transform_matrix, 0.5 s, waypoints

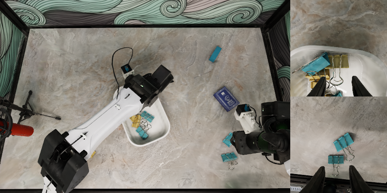R 215 -317 106, 11 4 -99, 14 -99 -3, 37. L 391 33 67, 33 19 -92, 48 -87 -1, 44. Camera 166 -4 753, 30 1 -95, 0 -100 -1
right matrix: 0.985 0.137 0.107 0.215 0.133 -0.990 0.044 -0.317 0.112 -0.029 -0.993 0.106; gripper: 0.037
left matrix: 0.808 0.485 0.335 0.391 0.445 -0.875 0.192 0.033 0.386 -0.006 -0.923 0.067; gripper: 0.044

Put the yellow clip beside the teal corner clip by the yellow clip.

right matrix: 0.983 0.106 0.150 0.220 0.105 -0.994 0.015 -0.320 0.150 0.001 -0.989 0.116
left matrix: 0.812 0.488 0.320 0.390 0.453 -0.873 0.183 0.036 0.369 -0.004 -0.930 0.061; gripper: 0.045
